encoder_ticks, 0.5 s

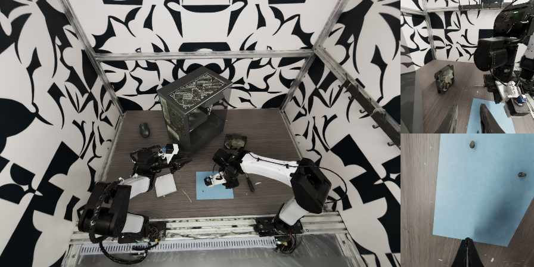R joints 47 96 61 -53 -4 -54, 192 -80 63, -2 8 -100, 98 20 0, 3. L joints -10 83 24 61 67 0, 265 96 212, 20 -98 -1, -98 -20 0, 29. Camera -105 68 887, 60 -4 -80, -5 -100 1
2587,3136,2746,1445,2004,1432,3,1937,2991,2317,2740,2816,2045,29

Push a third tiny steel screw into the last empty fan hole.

2478,3091,2773,1504,1734,1357,0,1937,2991,2317,2740,2816,2045,29
